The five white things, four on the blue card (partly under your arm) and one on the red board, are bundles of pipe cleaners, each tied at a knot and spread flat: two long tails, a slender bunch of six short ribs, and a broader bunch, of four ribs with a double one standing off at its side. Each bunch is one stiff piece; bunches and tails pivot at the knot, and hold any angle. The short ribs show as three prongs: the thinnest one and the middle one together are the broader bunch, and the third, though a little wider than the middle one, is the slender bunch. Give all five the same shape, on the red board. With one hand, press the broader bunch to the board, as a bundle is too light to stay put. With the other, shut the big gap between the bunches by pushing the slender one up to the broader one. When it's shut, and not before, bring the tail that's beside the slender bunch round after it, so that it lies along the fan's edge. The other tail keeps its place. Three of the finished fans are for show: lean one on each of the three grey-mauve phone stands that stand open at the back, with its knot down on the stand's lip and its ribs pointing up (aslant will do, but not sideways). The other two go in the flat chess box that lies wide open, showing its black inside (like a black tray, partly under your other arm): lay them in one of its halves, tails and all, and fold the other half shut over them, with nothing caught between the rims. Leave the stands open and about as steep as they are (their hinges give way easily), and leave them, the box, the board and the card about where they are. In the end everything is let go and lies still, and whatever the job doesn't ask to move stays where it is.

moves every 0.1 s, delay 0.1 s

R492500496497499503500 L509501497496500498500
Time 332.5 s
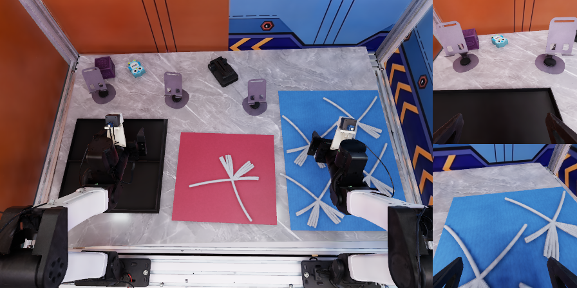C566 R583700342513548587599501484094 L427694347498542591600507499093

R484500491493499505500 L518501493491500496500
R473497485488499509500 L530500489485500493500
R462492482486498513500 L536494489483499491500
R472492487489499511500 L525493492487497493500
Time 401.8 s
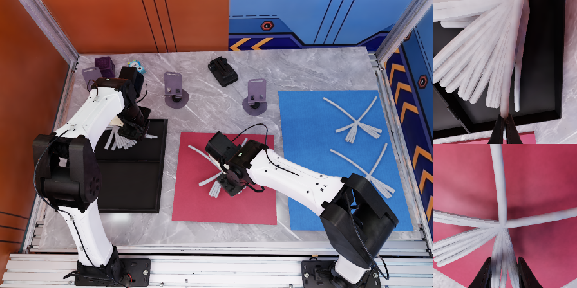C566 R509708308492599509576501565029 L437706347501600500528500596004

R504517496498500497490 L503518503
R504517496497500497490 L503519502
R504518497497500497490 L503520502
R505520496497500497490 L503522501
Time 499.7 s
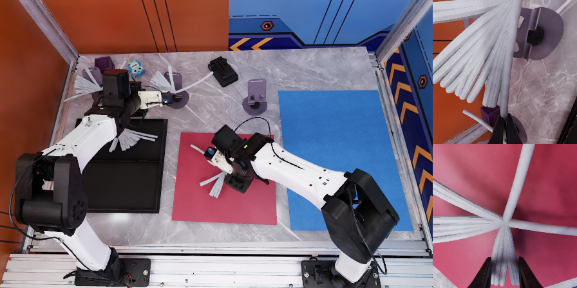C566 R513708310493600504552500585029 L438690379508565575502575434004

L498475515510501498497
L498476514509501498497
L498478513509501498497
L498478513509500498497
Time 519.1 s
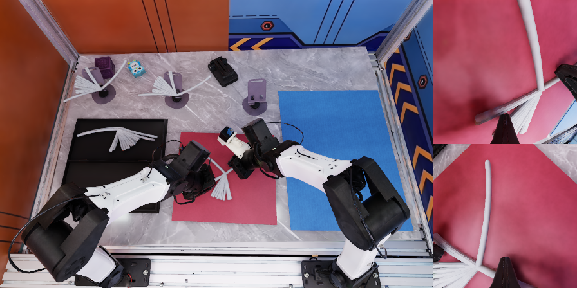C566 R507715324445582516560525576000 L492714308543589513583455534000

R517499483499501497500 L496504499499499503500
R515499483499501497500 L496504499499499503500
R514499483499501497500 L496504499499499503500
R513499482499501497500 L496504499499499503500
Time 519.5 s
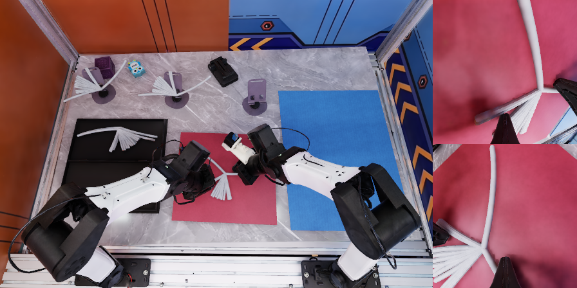C566 R510715320445582515560525576000 L492714308543589513583455534000

R512499482499501497500 L496504499499499503500
R511499481499501497500 L496504499499499503500
R510499482499502497500 L496504499499499503500
R508499481499502497500 L496504499499499503500
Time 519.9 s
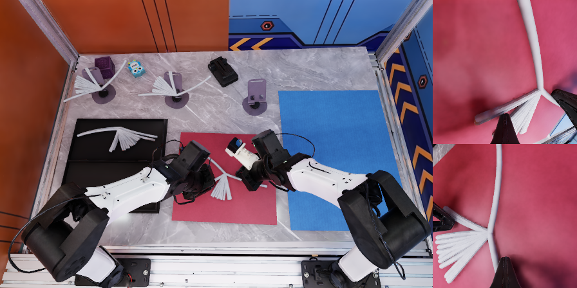C566 R512715315445582515559526576000 L492714308543589513583455534000

R505499480499502497500 L496504499499499503500
R502498480499502497500 L496504499499499503500
R501498480499502497500 L496504499499499503500
R499498480499503497500 L496504499499499503500
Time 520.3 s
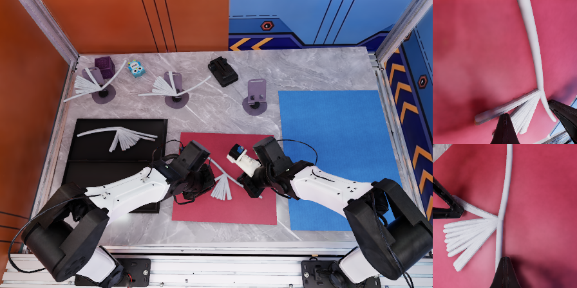C566 R513715310445582515559525577000 L492714308543589513583455534000

R499498481499503497500 L496504499499499503500
R497498482499503498500 L496504499499499503500
R497498483499503498500 L496504499499499503500
R496498484499503498500 L496504499499499503500
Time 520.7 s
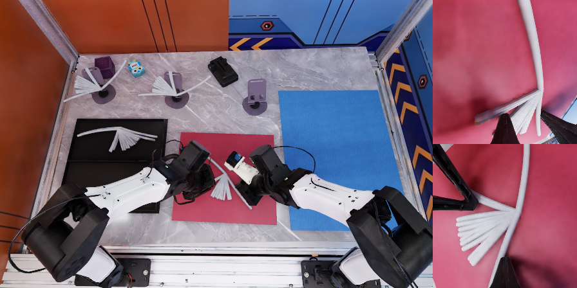C566 R511715305446583515559525577000 L492714308543589513583455534000

R495498485499503498500 L496504499499499503500
R497498489499504498500 L496504499499499503500
R500498494499504498500 L496504499499499503500
R505496500499503499500 L496504499499499503500
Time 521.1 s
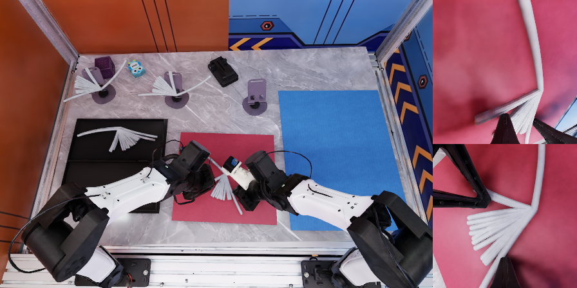C566 R510715302446583515559525577000 L492714308543589513583455534000

R507494503 L496504499499499503500
R507493503 L496504499499499503500
R508486505 L496504499499499503500
R509479509 L496504499499499503500
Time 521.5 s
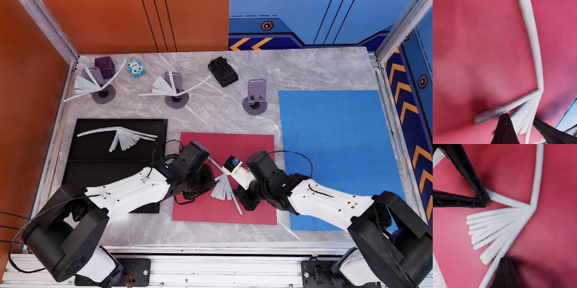C566 R510715302446583514560526576000 L492714308543589513583455534000

R507480509 L496504499499499503500
R501480508 L496504499499499503500
R497483506503500501500 L496504499499499503500
R497484505503500501500 L496504499499499503500
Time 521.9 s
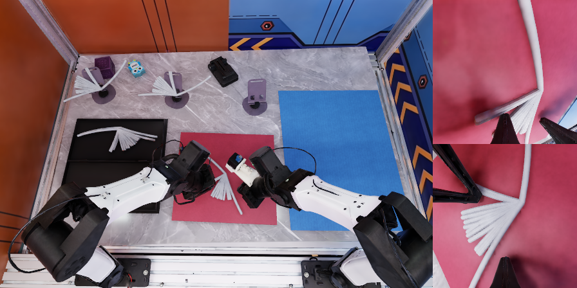C566 R513714303449585512562526574000 L492714308543589513583455534000

R496483507504500502500 L496504499499499503500
R495483508505500502500 L496504499499499503500
R495485508504500502500 L496504499499499503500
R497491505503501501500 L496504499499499503500
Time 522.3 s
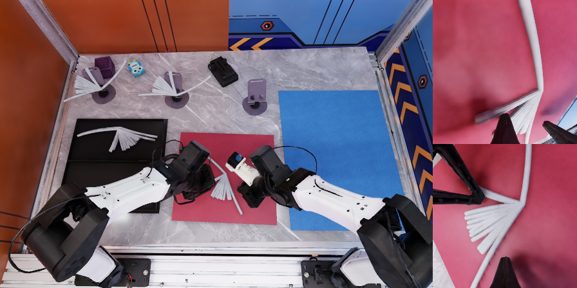C566 R512710304447584514561526575000 L492714308543589513583455534000

R501498503 L496504499499499503500
R502501500 L496504499499499503500
R502502500 L496504499499499503500
R502502500 L496504499499499503500
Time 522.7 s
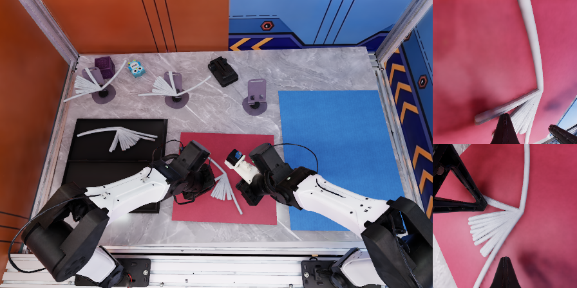C566 R512709304447584515561525575000 L492714308543589514583455534000

R502501500 L496504499499499503500
L495504499499499503500
L496504499499499503500
R501502499 L496504499499499503500
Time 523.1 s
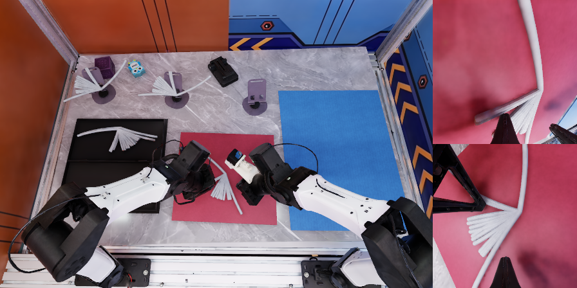C566 R512709305448584516561524575000 L492714308543589514583455534000

R501502499 L496504499499499503500
R501502498 L496504499499499503500
R501502498 L496504499499499503500
R500502499 L496504499499499503500
L496504499499499503500
L496504499499499503500
L496504499499499503500
R503493500499501499500 L497498500500499502500
R506485500498503497500 L498491502502499500500
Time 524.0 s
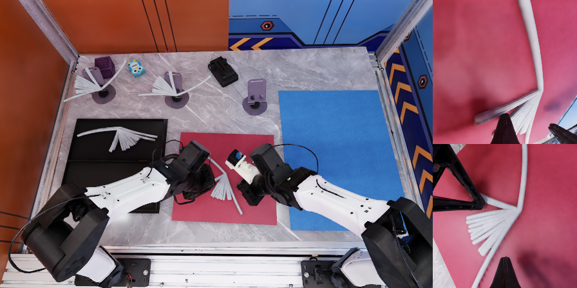C566 R513710304448584515562524575000 L492714308543589514583455534000

R517476498496506493500 L500484503503499498500
R525468498495508491500 L501477504505499497500
R527472497495508491500 L502475505505499496500
R536483492494509490500 L502471504504499500500
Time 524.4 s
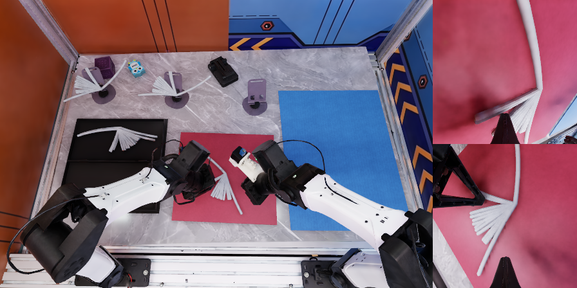C566 R516703304453586516566523571000 L492713308543589514583455534000

R543494487492509488500 L503469503501499504500
R546497486491509487500 L504467503500499506500
R548497485491509487514 L512467499499498509500
R549497483491508487506 L518475488496498512500
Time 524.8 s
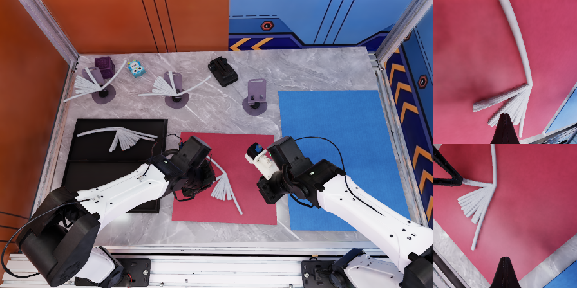C566 R530698302464592515577520561002 L493707309539591515584459534000

R548496483492508488500 L520483481494497515500
R548496483492507488505 L519491478492496517500
R548496481492506488510 L516494478491494519500
R547497481492505488506 L516492479492494519500
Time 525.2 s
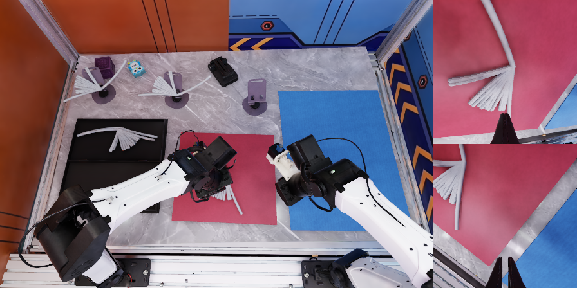C566 R542696299473595514584516551009 L501704304528596509589471534000

R547496480491505487511 L516492479493494518514
R548496480491504487511 L514494478493494519510
R547496481491504488506 L511495478493494519507
R543494483492503489510 L504499483495495515520
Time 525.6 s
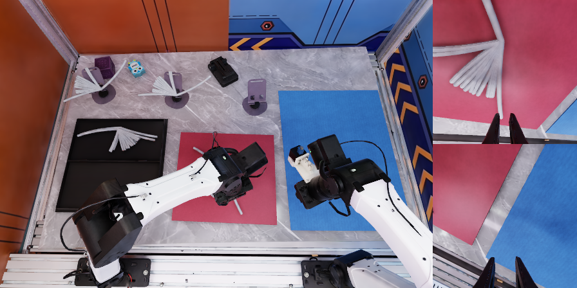C566 R557695295484598510590510541023 L510705299512599502592488537011

R536493485493502490510 L496501487497495510522
R529492487494501492506 L492501492499496507512
R524492490495500493500 L495500495500497504500
R520492491496499494500 L496502497500497504500
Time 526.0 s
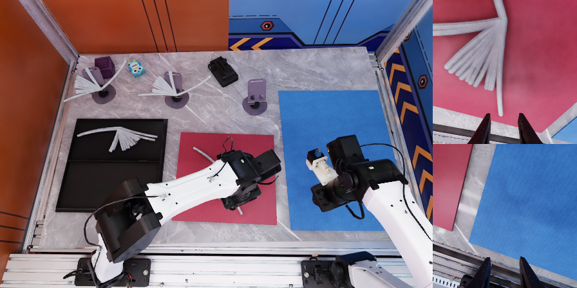C566 R567695292493600504594505534032 L511707295504600499592497539031

R514493493497498496500 L496501497501497503500
R511493494498498497526 L496499498501498503500
R510493495498498497526 L497497498
R510493496498499497514 L498496498
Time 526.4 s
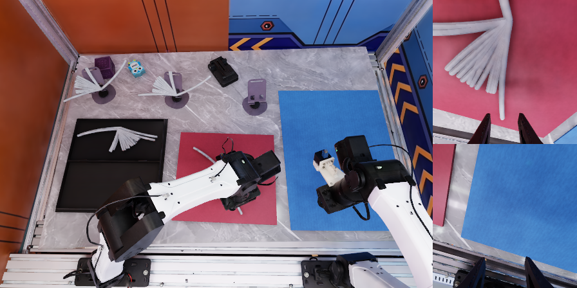C566 R572694290496600503594503533057 L511708295502600499592499540031

R511494496497499497500 L498496498
R511494496497499497500 L498496498
R509494496498499497500 L498496498
R506495496498498498500 L499496498
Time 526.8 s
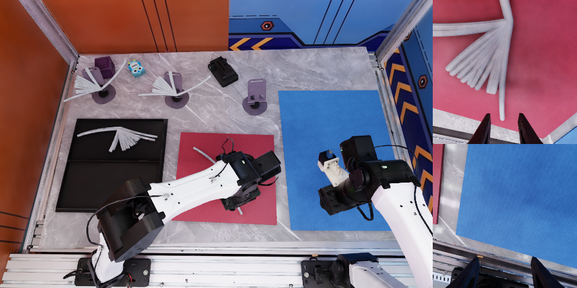C566 R574693290498600502595501531057 L511708295502600499591499541031

R504495497498497499500 L499496499
R503495498498497499500 L500496500
R502495498498497499500 L501496501
R501495498 L502496501
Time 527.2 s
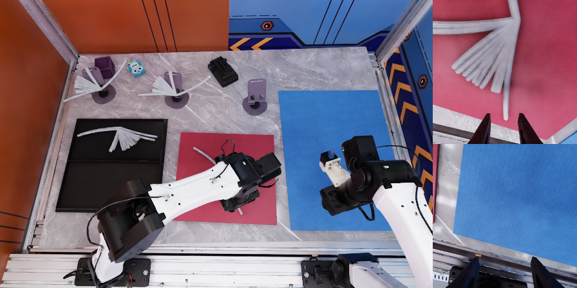C566 R575693289499600502595500531057 L510708294499600499591501541031

R501495498 L503496501
R501497498 L502497501
R501499498 L502498501
hold
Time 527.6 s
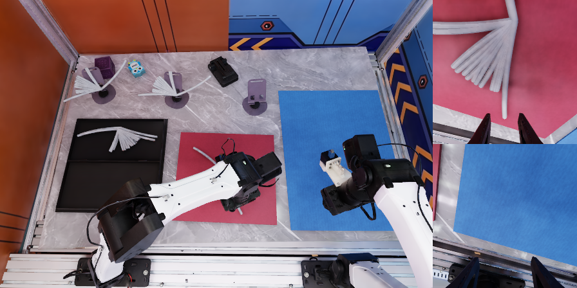C566 R575692289499600501594500533057 L510708294500600499591500541031

hold
hold
hold
hold
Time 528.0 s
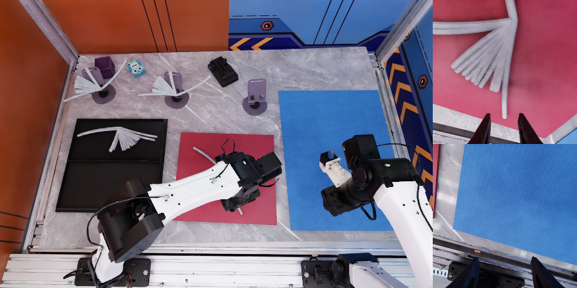C566 R575692289500600500594500534057 L510708294500600499591500541031

hold
L502505497
L502511495500501499500
L502511495
L500516495
L498516495
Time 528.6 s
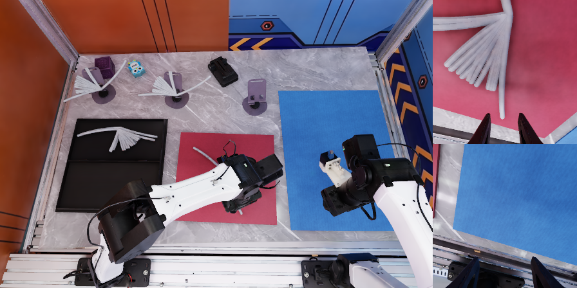C566 R575692289500600500594500534057 L511708294501600500592499540031

L498516496
L497517496
L497517497
L496518496
